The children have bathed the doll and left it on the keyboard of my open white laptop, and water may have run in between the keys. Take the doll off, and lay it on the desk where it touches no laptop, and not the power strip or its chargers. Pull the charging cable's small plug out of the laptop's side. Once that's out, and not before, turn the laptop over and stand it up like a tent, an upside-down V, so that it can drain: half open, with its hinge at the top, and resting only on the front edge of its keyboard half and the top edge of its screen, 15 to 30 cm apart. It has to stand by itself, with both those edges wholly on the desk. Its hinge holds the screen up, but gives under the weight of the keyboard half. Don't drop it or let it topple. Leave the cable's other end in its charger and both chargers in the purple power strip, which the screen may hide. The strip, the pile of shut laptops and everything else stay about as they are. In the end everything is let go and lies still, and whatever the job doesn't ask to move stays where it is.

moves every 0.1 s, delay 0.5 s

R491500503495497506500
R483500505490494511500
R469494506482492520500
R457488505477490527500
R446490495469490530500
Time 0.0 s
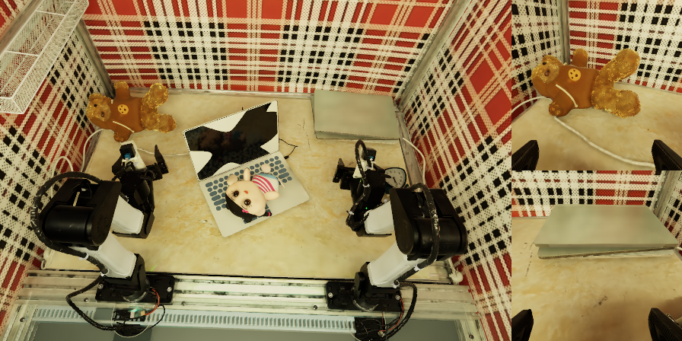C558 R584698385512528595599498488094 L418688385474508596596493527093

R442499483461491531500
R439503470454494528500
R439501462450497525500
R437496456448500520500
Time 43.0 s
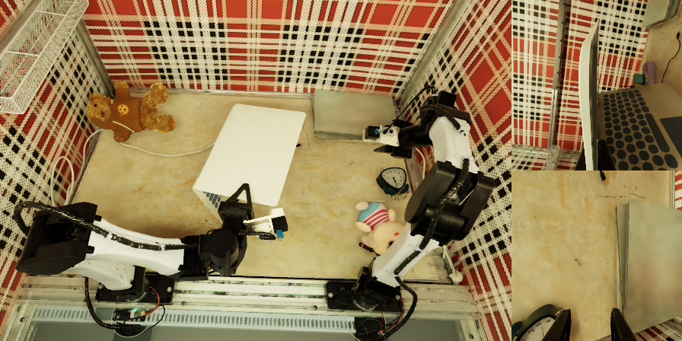C558 R595681388463583541508458591033 L499662341521501598513599497005

L518510494503499515496
L514511495503499514496
L515513495503499514496
L515515495503500515496
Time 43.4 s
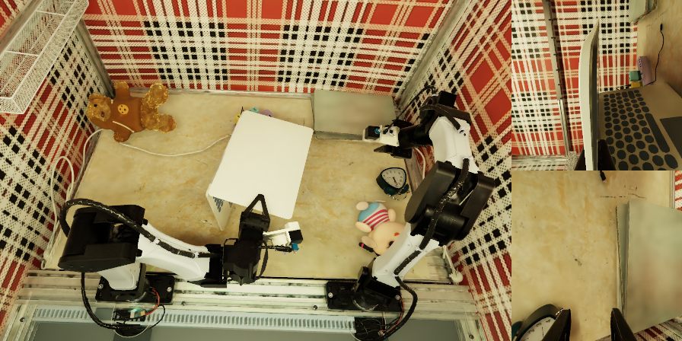C558 R595681388463583541508458591033 L510670337521500598491600501005

L514515495502501514496
L510515496501502513496
L508516496501502512496
L507519496501503512496
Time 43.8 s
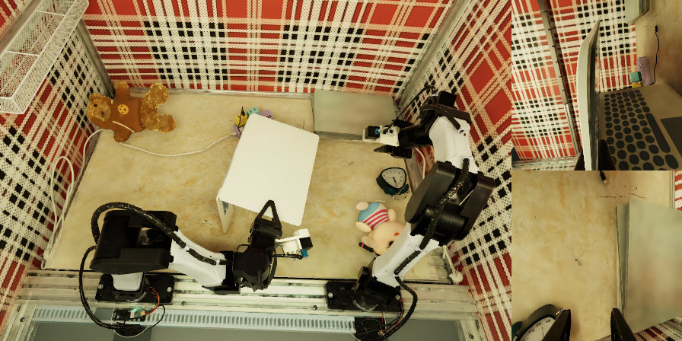C558 R595681388463583541508458591033 L514672336518499598485599504005

L507522496501503512496
L507523497500503512496
L507521497500503511496
L507519498500503511496
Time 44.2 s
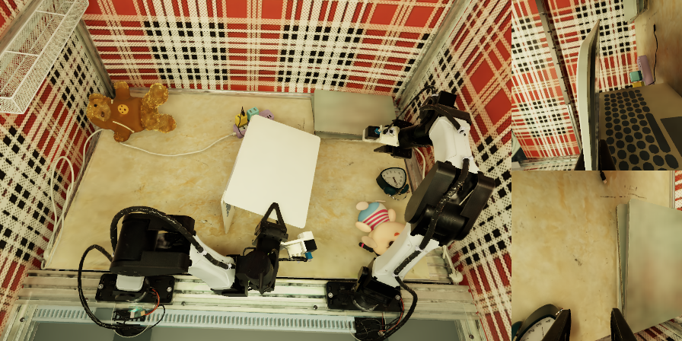C558 R595681388463583541508458591033 L516674335517498599482598505005

L507519498500503511496
L507519499500503511496
L507518499500503511496
L506518499500503511496
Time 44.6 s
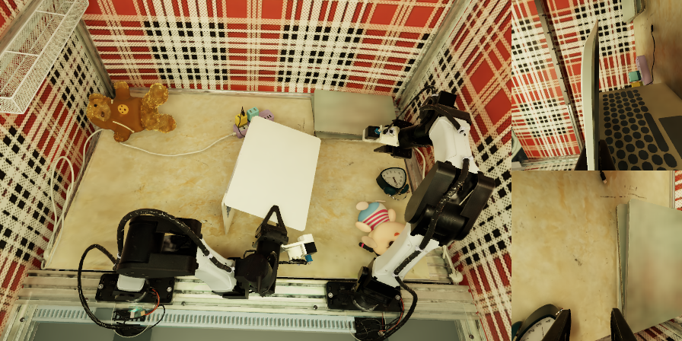C558 R595681388463583541508458591033 L516676334517498599481598505005

L506518499500503511496
L505517499500503510496
L504514500500503508496
L502511501500502506496
L500509502500501503496
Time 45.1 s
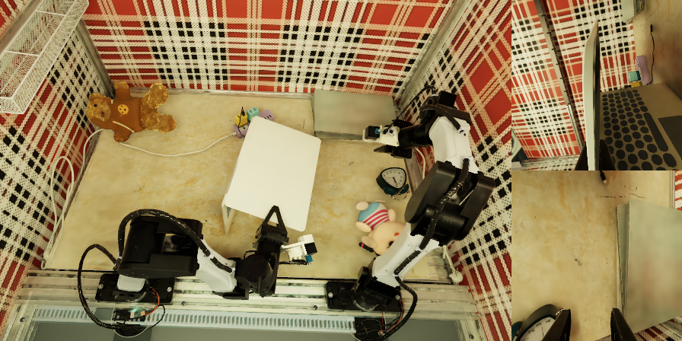C558 R595681388463583541508458591033 L516676334517498599480598505005

L498507502
L497506503
L496504503
L495504504
